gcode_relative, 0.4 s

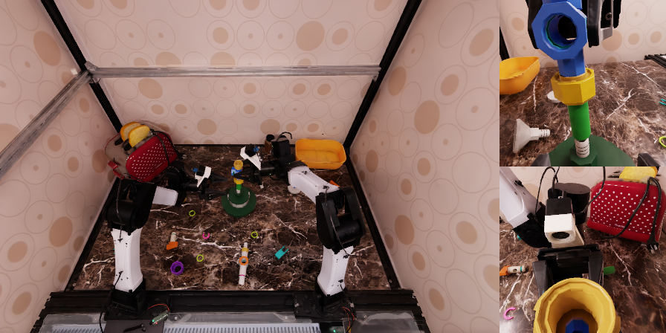R 402 -18 213, 9 96 -26, 99 -10 -4, 31. L 391 43 135, -5 -100 -1, -100 5 -5, 58. Camera -131 -52 878, 64 -1 -77, -1 -100 1

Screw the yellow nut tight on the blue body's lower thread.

T1 G91 G1 X-0.3 Y-0.4 Z-5.2 A0.0 B0.2 C-0.3 S20.5
T2 G91 G1 X0.0 Y0.0 Z0.0 A0.0 B0.0 C0.0 S58.2
